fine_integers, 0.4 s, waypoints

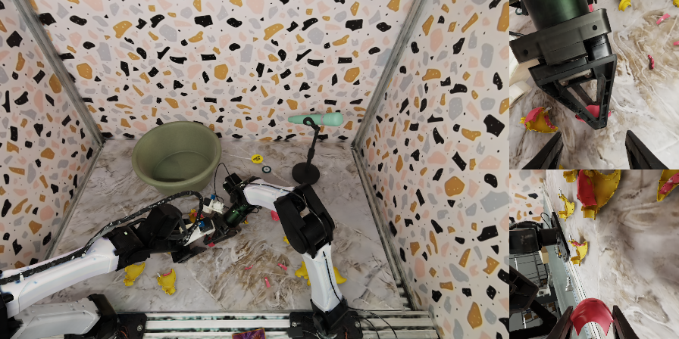R 226 35 76, -49 69 -54, 37 -39 -84, 36. L 208 65 116, 38 -55 -74, -91 -37 -20, 58. Camera -161 -72 876, 65 -4 -76, -2 -100 3
22612,3489,7551,-20244,-7387,3188,3591,20752,6522,11568,22151,-16059,9895,5820

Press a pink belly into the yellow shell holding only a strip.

22610,3488,7549,-20242,-7389,3183,0,22253,5020,8036,22032,-15928,9772,5720
